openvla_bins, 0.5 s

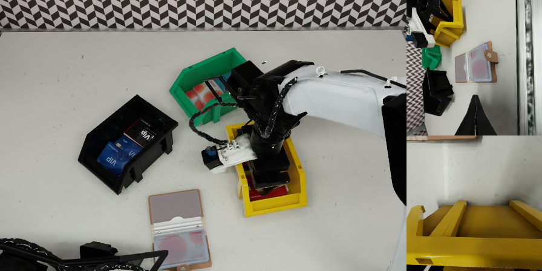R 108 70 779, -4 60 80, -21 -79 58, 85. L -113 207 653, 49 -10 87, 5 100 9, 0. Camera 715, 0 -58 -81

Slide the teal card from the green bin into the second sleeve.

129 124 119 128 128 128 255 128 128 128 128 128 128 0
